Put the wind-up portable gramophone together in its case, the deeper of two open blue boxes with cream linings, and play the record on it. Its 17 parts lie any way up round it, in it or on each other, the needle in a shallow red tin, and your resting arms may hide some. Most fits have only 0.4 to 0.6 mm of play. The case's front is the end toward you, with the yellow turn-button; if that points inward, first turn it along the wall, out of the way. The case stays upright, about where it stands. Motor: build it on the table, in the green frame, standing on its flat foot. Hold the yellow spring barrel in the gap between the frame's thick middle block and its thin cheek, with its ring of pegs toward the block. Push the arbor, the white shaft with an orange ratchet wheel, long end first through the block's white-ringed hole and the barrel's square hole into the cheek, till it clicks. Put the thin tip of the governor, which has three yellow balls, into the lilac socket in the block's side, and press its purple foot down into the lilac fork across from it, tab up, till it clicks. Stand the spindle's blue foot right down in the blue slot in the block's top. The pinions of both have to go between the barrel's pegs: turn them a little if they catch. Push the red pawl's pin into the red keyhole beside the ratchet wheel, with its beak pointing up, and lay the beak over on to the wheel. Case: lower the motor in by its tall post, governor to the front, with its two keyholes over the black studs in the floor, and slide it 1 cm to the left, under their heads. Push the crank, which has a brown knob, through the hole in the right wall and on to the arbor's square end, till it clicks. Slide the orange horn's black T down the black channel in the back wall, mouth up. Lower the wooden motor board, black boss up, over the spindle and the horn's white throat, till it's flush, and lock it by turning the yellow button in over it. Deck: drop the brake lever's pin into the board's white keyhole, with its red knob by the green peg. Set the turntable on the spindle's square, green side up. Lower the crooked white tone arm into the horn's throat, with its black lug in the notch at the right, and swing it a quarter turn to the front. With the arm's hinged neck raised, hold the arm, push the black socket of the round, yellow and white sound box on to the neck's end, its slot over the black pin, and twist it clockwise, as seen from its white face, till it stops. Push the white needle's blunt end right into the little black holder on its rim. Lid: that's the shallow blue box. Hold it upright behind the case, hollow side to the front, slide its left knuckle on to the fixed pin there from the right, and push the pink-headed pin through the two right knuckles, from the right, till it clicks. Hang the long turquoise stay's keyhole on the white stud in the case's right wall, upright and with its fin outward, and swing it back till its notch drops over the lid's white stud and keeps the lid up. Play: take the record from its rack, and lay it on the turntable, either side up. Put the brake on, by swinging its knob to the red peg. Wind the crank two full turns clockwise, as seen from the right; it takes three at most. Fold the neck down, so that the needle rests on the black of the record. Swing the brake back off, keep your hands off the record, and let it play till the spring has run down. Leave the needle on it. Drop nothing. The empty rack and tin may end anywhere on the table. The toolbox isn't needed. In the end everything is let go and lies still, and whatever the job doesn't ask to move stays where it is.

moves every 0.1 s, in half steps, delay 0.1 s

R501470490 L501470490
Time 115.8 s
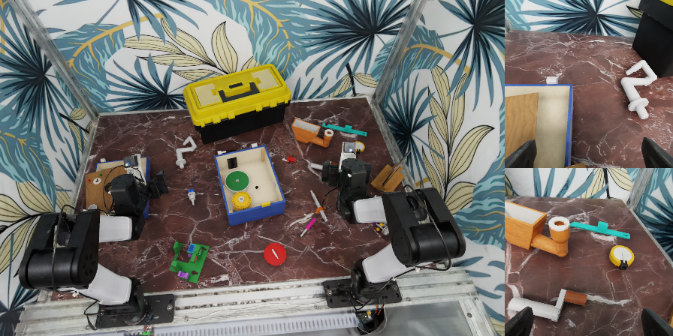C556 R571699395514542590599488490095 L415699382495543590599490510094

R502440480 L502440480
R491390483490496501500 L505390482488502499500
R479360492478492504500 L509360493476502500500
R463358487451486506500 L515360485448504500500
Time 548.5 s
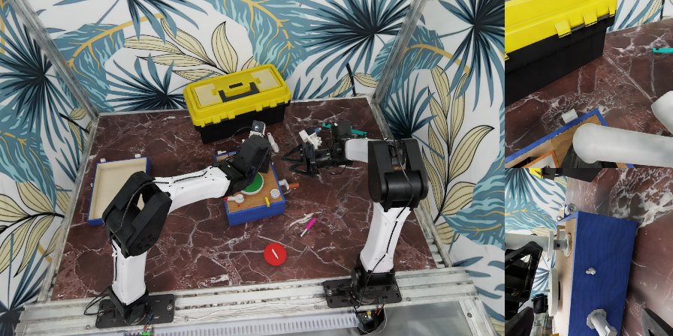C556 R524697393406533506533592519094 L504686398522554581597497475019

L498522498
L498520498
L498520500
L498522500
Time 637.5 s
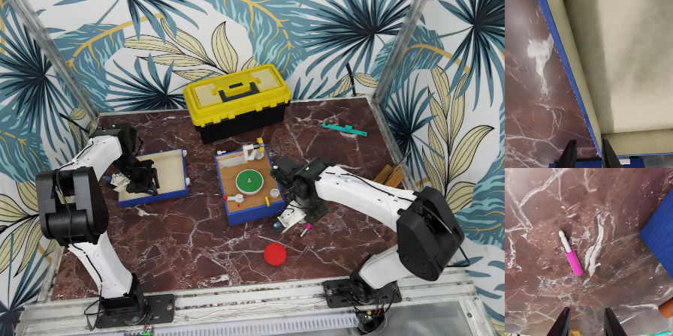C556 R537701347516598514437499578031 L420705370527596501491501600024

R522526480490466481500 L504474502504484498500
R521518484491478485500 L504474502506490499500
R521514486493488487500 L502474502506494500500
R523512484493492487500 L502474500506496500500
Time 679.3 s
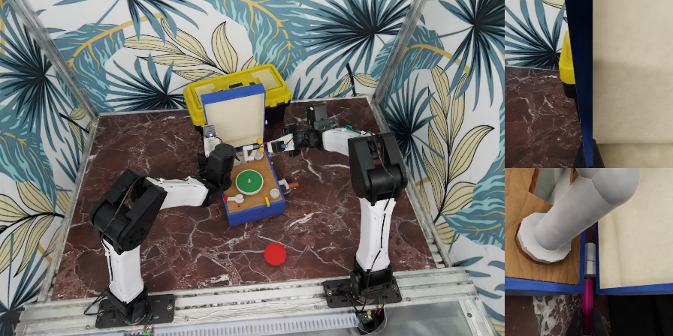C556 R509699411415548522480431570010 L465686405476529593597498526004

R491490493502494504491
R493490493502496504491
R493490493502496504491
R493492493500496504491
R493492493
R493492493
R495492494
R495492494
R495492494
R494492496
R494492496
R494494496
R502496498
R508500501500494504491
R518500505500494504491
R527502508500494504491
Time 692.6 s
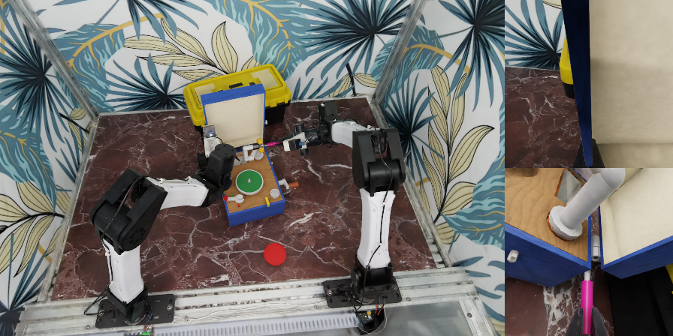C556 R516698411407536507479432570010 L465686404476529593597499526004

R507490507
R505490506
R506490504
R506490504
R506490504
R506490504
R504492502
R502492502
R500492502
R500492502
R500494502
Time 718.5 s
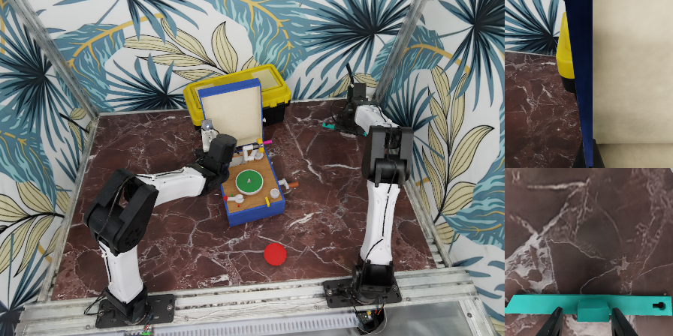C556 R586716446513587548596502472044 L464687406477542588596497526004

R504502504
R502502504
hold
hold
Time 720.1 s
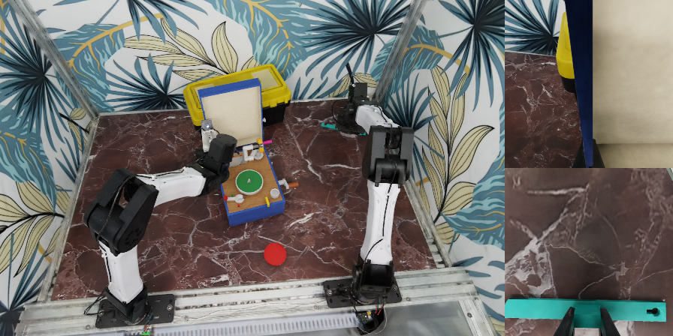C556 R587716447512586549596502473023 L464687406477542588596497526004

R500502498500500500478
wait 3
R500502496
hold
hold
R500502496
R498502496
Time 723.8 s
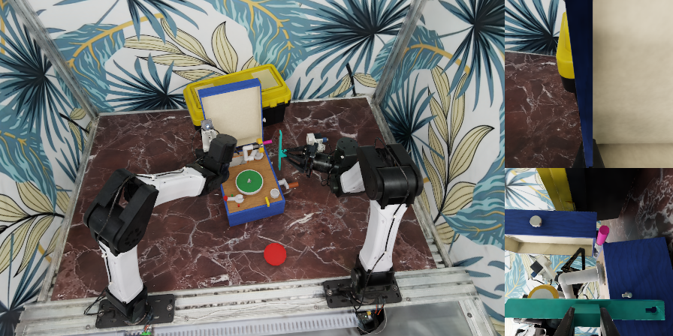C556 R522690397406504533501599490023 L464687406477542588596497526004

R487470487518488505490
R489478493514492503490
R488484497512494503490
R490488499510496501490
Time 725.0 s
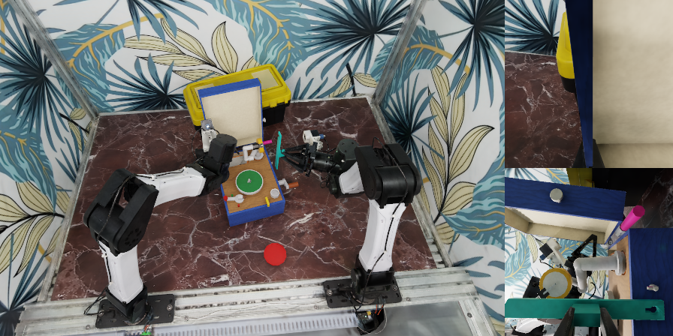C556 R520685394404498526498600498023 L464687406477542588596497526004

R499504508
R499508514502498502490
R499508512
R499508510
R499504508
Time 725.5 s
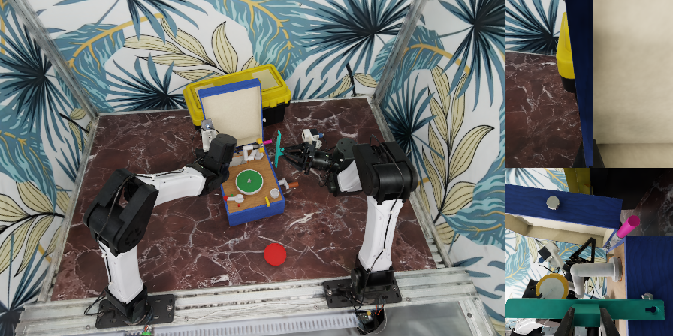C556 R520687396404498526497600499023 L464687406477542588596497526004

R499500510502498502490
R497502510
R498502506
R496500502
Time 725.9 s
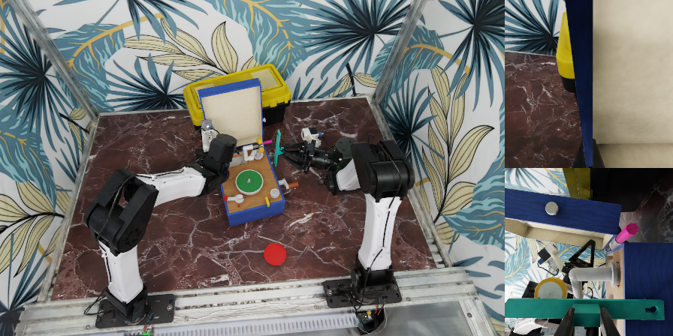C556 R520687398403497526497600500023 L464687406477542588596497526004

R494500500
R492500497
R492500497
R494500498
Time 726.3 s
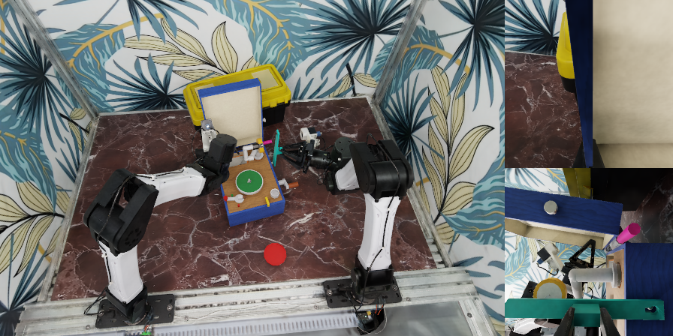C556 R519687398403497525496600500023 L464687406477542588596497526004

hold
hold
hold
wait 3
R498502502
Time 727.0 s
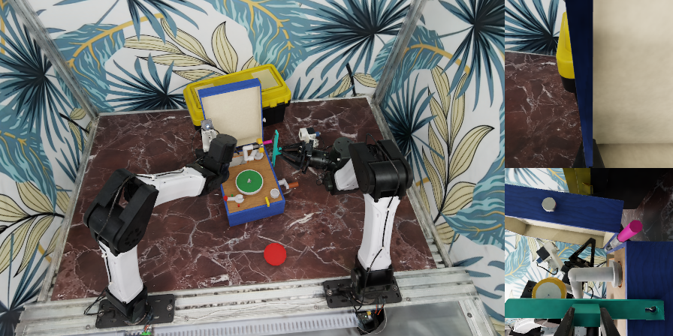C556 R518687398403497524496600500023 L464687406477542588596497526004

hold
R494502500
R494502500
R494502500
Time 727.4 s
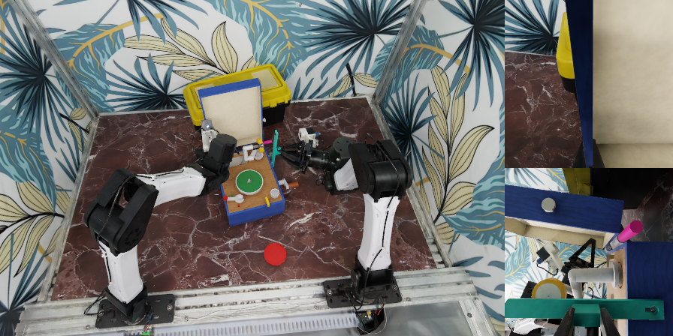C556 R518687398403497525496600500023 L464687406477542588596497526004

R492500497
R490500497
R488500497
R490500497
R492500497
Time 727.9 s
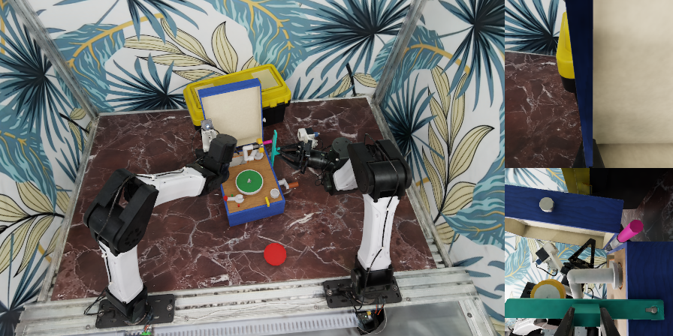C556 R517687397403497524496600499023 L464687406477542588596497526004

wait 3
R498500502496502500490
R496498504492502499490
R495500510478502494490
R493500517467502491490
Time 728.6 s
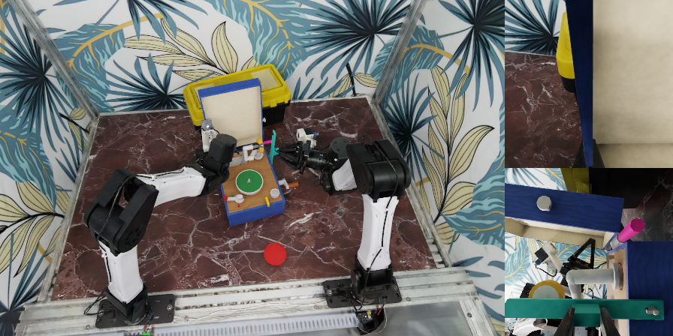C556 R516687398403497525496600498023 L464687406477542588596497526004

R490502523457500486490
R490504525453498484490
R488506525451498484490
R490506523455500484490
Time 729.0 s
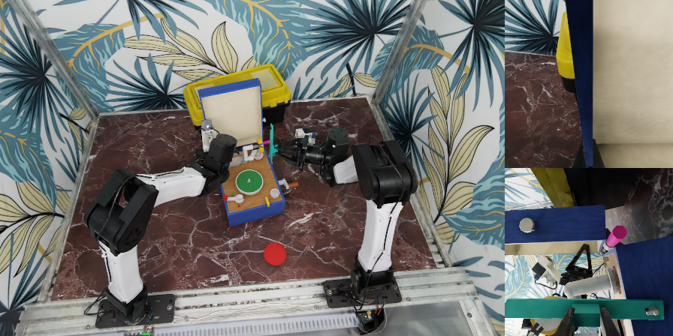C556 R515688401403507524501597477023 L464687406477542588596497526004

R491504515467500487490
R491504513471502488490
R491504513471502488490
R491504511475502488490
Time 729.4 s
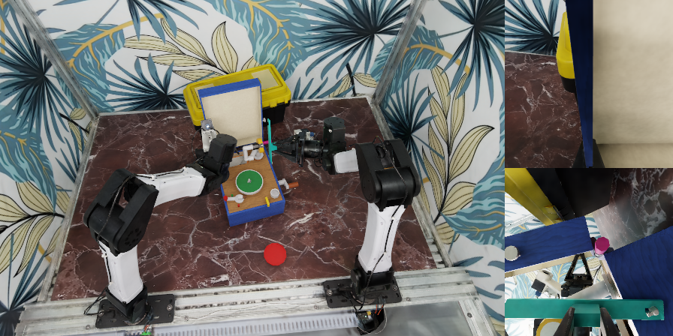C556 R514690404404516522506591459023 L464687406477542588596497526004

R493506511475500488490
R491506511475500488490
R493504507481500490490
R496502504491500493490
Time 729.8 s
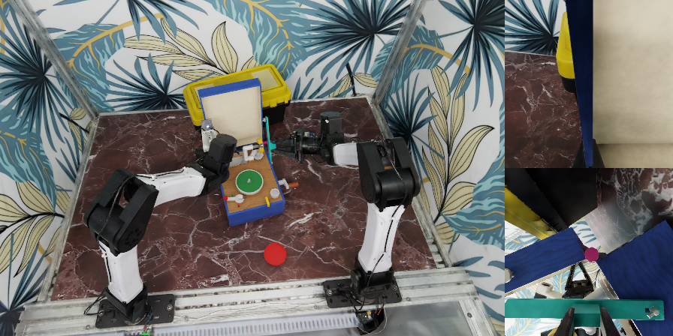C556 R514691406405524520510584446023 L464687406477542588596497526004

R496500502
hold
hold
hold
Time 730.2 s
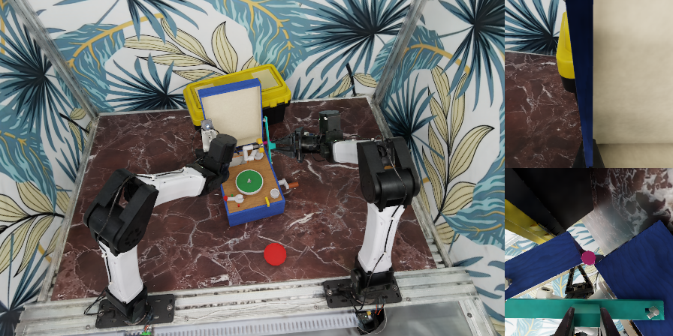C556 R514691406406526519511582444023 L464687406477542588596497526004

hold
hold
hold
hold
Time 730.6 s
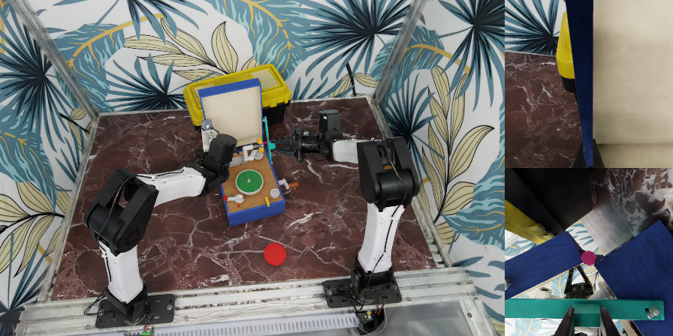C556 R514691406406527519512582444023 L464687406477542588596497526004

hold
R498500504494500498490
R498502506488500495490
R497504508484498495490
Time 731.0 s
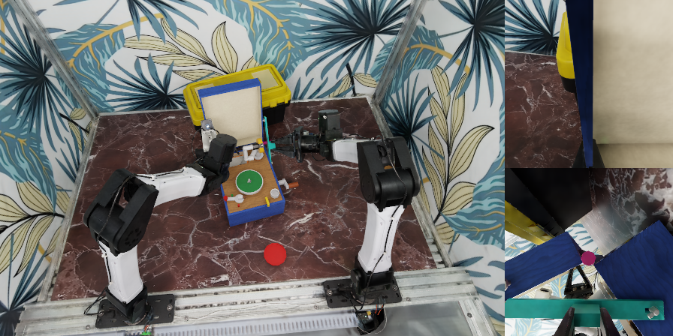C556 R513691406406528519513581443023 L464687406477542588596497526004

R498504506484498495490
R498504506486498497490
R500504506488498499490
R500504506488498499490
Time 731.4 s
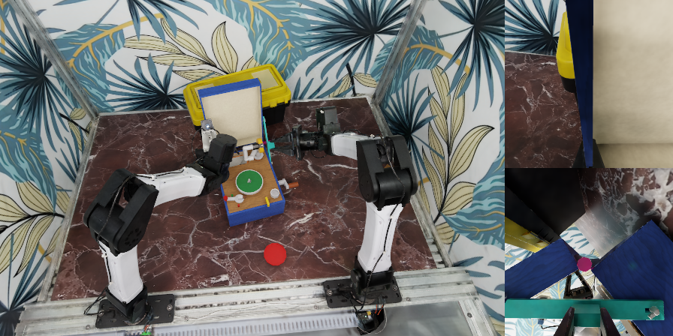C556 R513692407407533516516576437023 L464687406477542588596497526004

R500504506486498499490
R500502504490500501490
R502500502494500501490
hold
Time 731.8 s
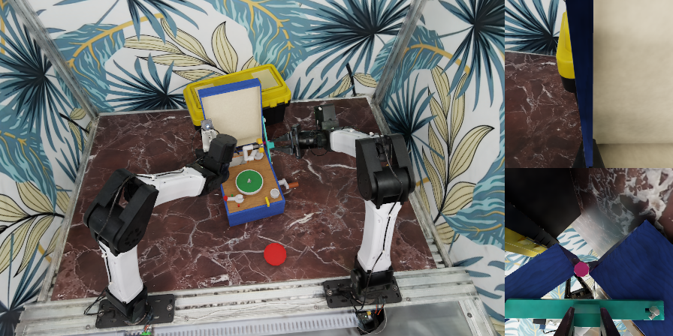C556 R513693407408536514518573434023 L464687406477542588596497526004

hold
R502500502498500504514
R502500502498500504512
R502500502498500504510
hold
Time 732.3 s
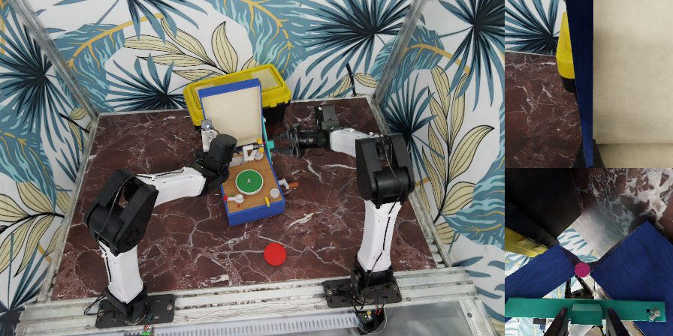C556 R513693408408536514518573434035 L464687406477542588596497526004

hold
hold
hold
hold
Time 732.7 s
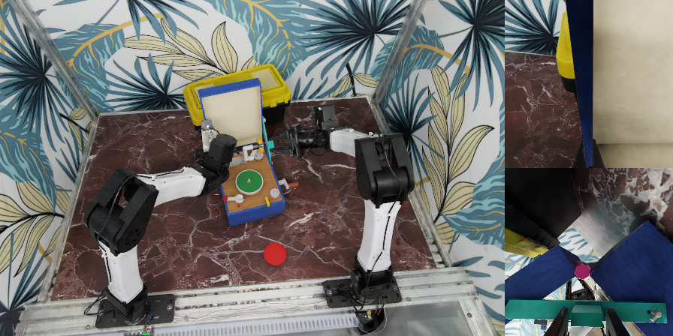C556 R512693408407535514517572433034 L464687406477542588596497526004

R512496497
R520494496
R529492494
R533490495
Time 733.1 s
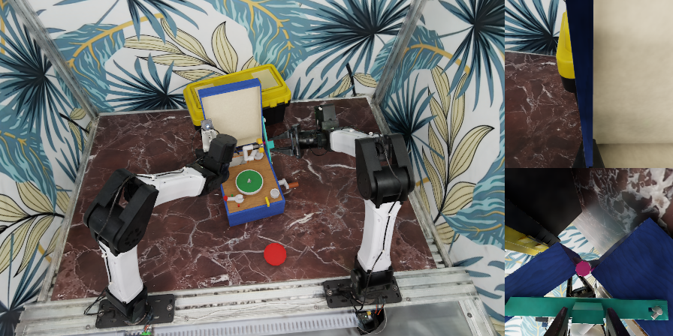C556 R513692408407534513517572433034 L464687406477542588596497526004

R531488493
R525484492
R521480492
R521476492
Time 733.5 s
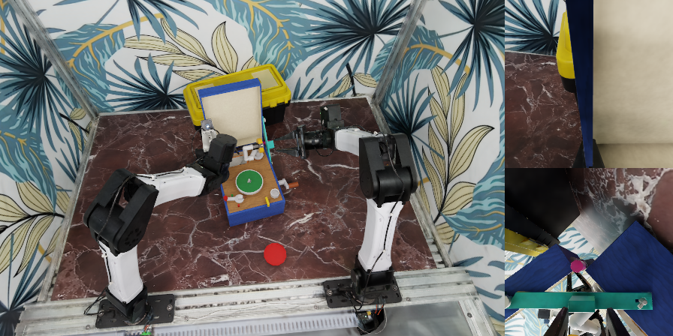C556 R517693407407534513516571431034 L464687406477542588596497526004

R523476494
R519476494
R515474493
R509476493
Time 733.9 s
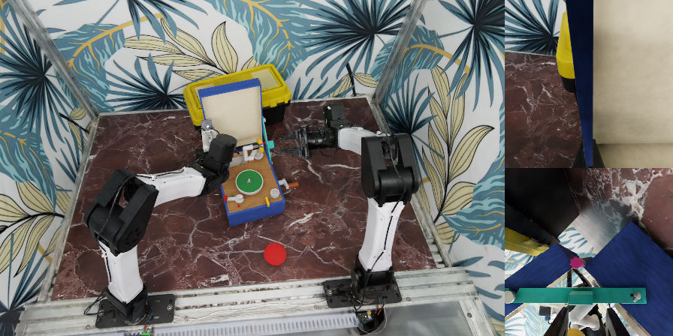C556 R519693407407534513516571431034 L464687406477542588596497526004

R506476495
R506474495
R506474497
R506476497
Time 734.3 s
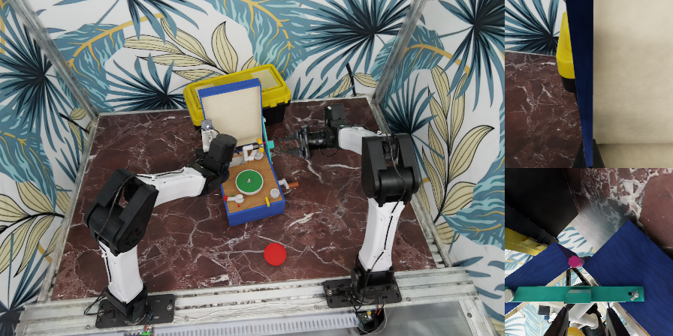C556 R520693407407535513517570431034 L464687406477542588596497526004

R504478498
R502486500
R500496500
hold
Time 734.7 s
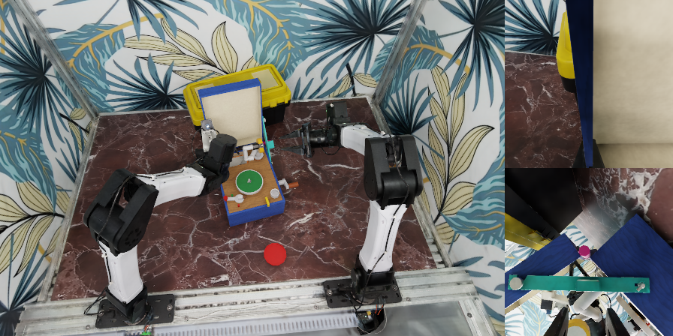C556 R520690407407534513517572433034 L464687406477542588596497526004

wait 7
L500502500496500500497
L500504500494500498497
L498504502492500497497
L500504502490500497497
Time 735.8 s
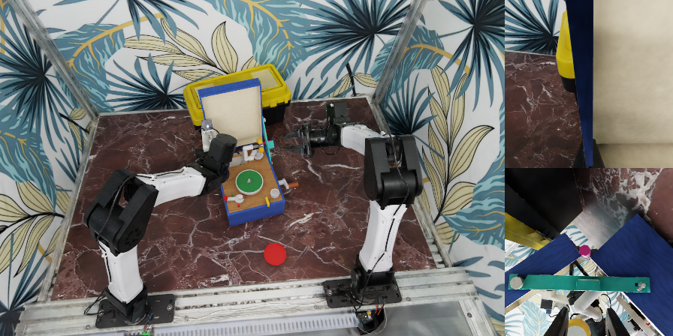C556 R520690407407534513517572433034 L464687406477543587596497526004

L500504502490500497497
L500504500492502499497
hold
hold
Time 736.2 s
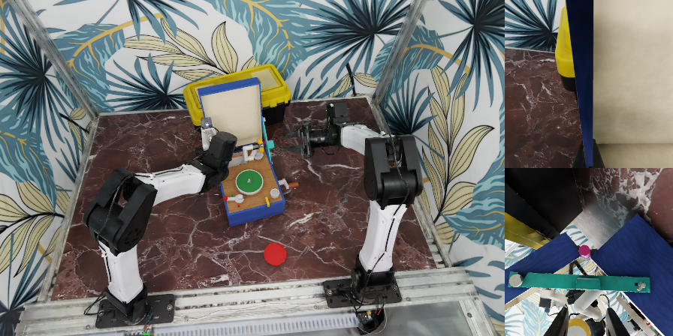C556 R520690407407534513517572433034 L464688406478546586596497526004

hold
R523500510503508486500 L500502500496500500514
R549498518510514475500 L500502500496500500512
R590494526516524453500 L500500502498500498509
R622480530523530436500 L505476514511498493500
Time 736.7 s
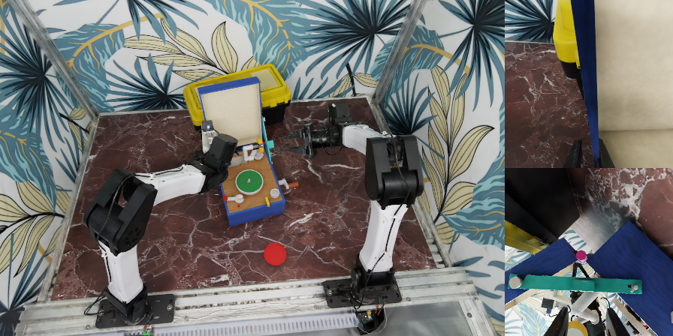C556 R524691407410539517518571432034 L463692404478551583597502525016

R647468518527528422489 L508466505515496491500
R658470501523526414489 L513458493515496491500
R667478474512520409494 L514450475515496493500
R670486454502516406500 L518440457513496493500
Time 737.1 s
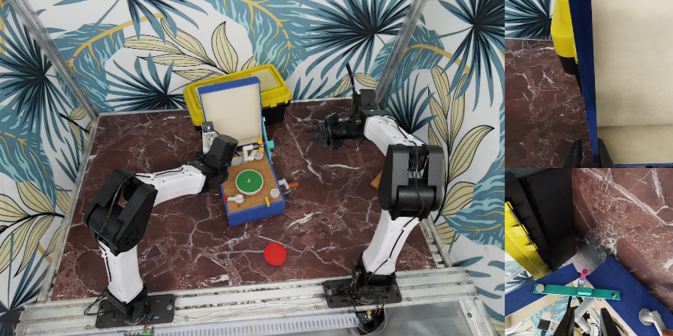C556 R546685411431562537532572438024 L464692403478552582597502525016

R670486430492512407500 L516434457513496493500
R670482414488508409500 L509434469515496493500
R665488395479502410500 L499444486515494493500
R662492385475500412500 L494456496514492495500
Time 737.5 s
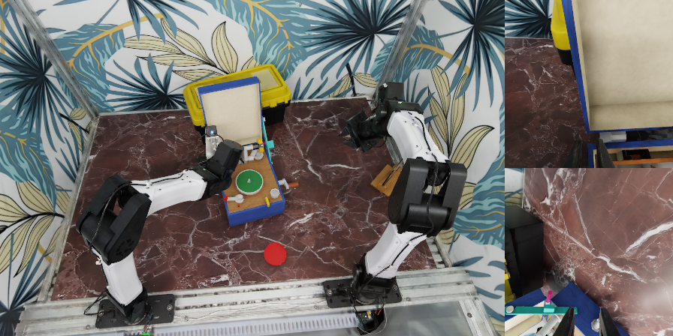C556 R571681403465584541553554434024 L467689397479552583597502523016

R657512377469496413500 L496460502512494495500
R651528370465496415500 L498458502515494493500
R622538382464494431500 L500458504515496493500
R594532403466494445500 L500458504515496493500
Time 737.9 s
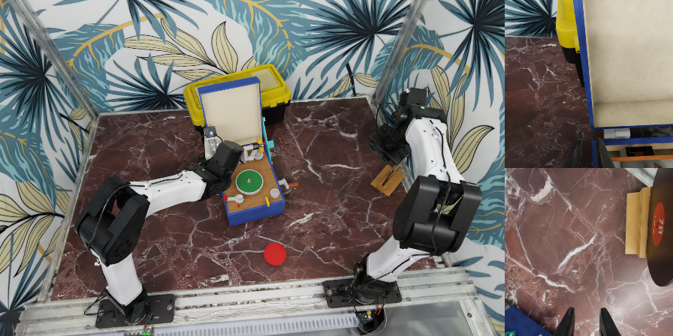C556 R592681387499595532567524430024 L466689396478552582597502524016

R561514443477494462500 L502460504515496493500
R535504465486496475500 L501468506513498493500
R522498478491498483500 L502482504508498497500
R516498479493498487500 L502494502
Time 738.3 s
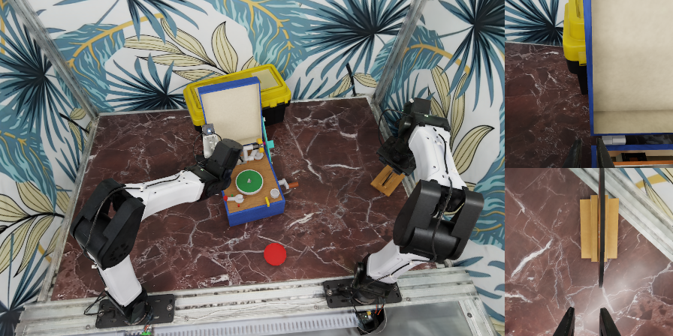C556 R600684380513596523572507430024 L466684396478548585597498526016

R512498481493500489500 L500502502
R511498483493500491500 L502504500
R507498485495500494500 L500504500
R505500488 L500504500
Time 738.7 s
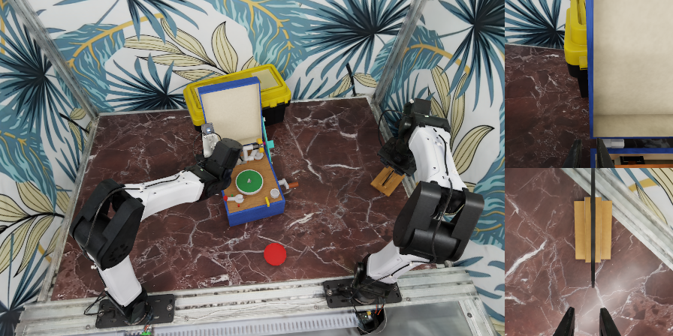C556 R601684379517596522572503431024 L466683396478547585596497527016

R503500492 L500504500
L500504500
L500504500
L500504500
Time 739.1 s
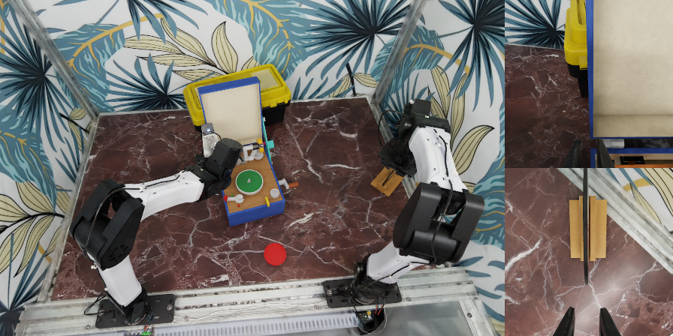C556 R602684378518596520572501431024 L466683396478547585596497527016

L500504500
L500504500
L500504500
L500504500
L500504500
hold
L500504500
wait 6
R498502502
R500502504
R500500506
R501500506
R501500506
R501500506
R501500506
R501500506
R501500506
R501500506
R501500506
R501500506
R502498504
R500496504
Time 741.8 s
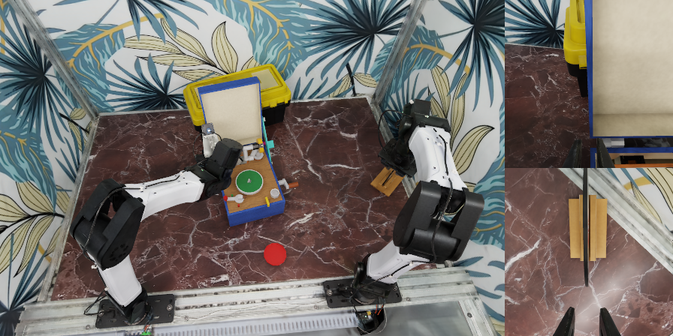C556 R602684378518596520572501431024 L466683396478547585596498526016

R500496502
hold
hold
hold
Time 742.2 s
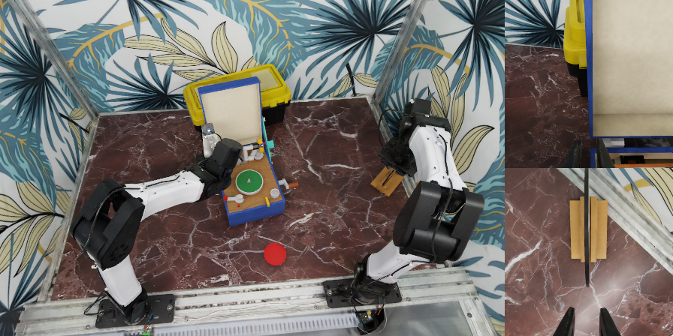C556 R602684378518596520572501431024 L466683396478547585596498526016

R504522504
R507538509
R509552511
R506548504
R506542504
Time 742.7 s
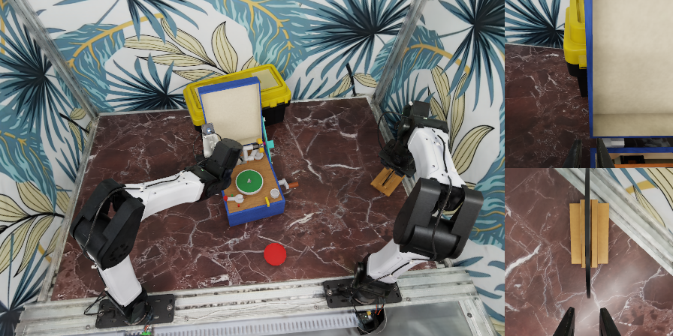C556 R603687380518596521572502431024 L466683396478547585596498526016

R506534504
R506536502
R504536498
R502530498
